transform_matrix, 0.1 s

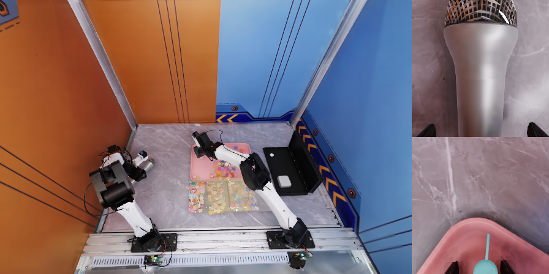R 511 113 17, 59 36 -72, 53 -85 1, 36. L 340 444 32, 28 -20 -94, -57 -82 1, 77. Camera -142 63 887, 66 0 -75, -2 -100 -2
right matrix: 0.605 0.532 0.593 0.511 0.388 -0.847 0.364 0.113 0.696 0.010 -0.718 0.017; gripper: 0.036
left matrix: 0.775 -0.569 0.276 0.340 -0.532 -0.823 -0.200 0.444 0.341 0.008 -0.940 0.032; gripper: 0.077

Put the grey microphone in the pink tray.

right matrix: 0.609 0.532 0.589 0.511 0.387 -0.847 0.365 0.111 0.693 0.006 -0.721 0.016; gripper: 0.037
left matrix: 0.776 -0.570 0.269 0.339 -0.536 -0.821 -0.196 0.445 0.333 0.008 -0.943 0.030; gripper: 0.076
